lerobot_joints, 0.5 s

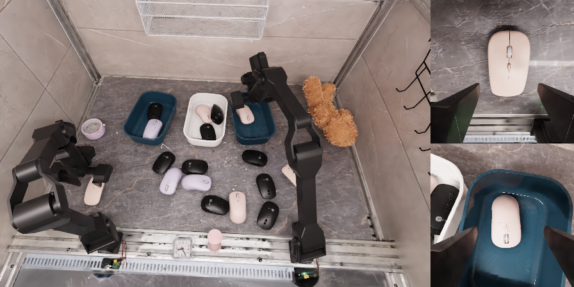R joints 16 133 127 -59 -1 -2, 527 -147 110, 40 13 -91, 32 -95 0, 77. L joints 27 85 55 -69 -4 26, 172 406 60, -18 -1 -98, 0 -100 1, 68. Camera -111 -24 821, 52 1 -85, 4 -100 2
{"right_j1.pos": 16.5, "right_j2.pos": 133.2, "right_j3.pos": 126.6, "right_j4.pos": -58.6, "right_j5.pos": -0.9, "right_j6.pos": -1.9, "right_grip.pos": 90, "left_j1.pos": 26.7, "left_j2.pos": 84.9, "left_j3.pos": 54.5, "left_j4.pos": -68.8, "left_j5.pos": -4.3, "left_j6.pos": 26.1, "left_grip.pos": 79}

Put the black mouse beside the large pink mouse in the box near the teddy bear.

{"right_j1.pos": 16.5, "right_j2.pos": 133.4, "right_j3.pos": 127.2, "right_j4.pos": -59.2, "right_j5.pos": -0.9, "right_j6.pos": -1.9, "right_grip.pos": 90, "left_j1.pos": 26.7, "left_j2.pos": 84.7, "left_j3.pos": 54.8, "left_j4.pos": -69.6, "left_j5.pos": -4.3, "left_j6.pos": 26.1, "left_grip.pos": 80}
